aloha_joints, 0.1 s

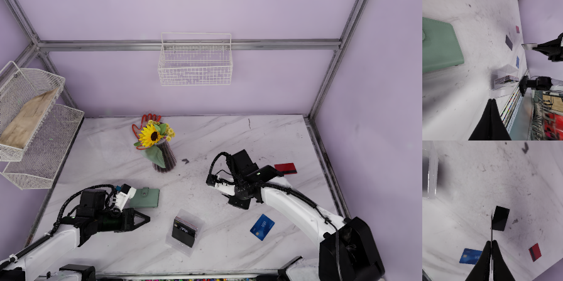R joints 29 78 56 -45 0 -43, 265 -148 121, 32 19 -93, 92 -32 25, 1. L joints -5 63 19 -15 49 -16, 198 150 80, 25 -79 -55, -21 -60 77, 0. Camera -115 -65 882, 63 -1 -78, -2 -100 0
[-0.094, 1.103, 0.336, -0.266, 0.855, -0.275, 0.00, 0.513, 1.356, 0.972, -0.790, -0.002, -0.751, 0.01]

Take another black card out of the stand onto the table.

[-0.094, 1.103, 0.336, -0.266, 0.855, -0.275, 0.00, 0.417, 1.295, 0.848, -0.569, 0.058, -0.956, 0.00]
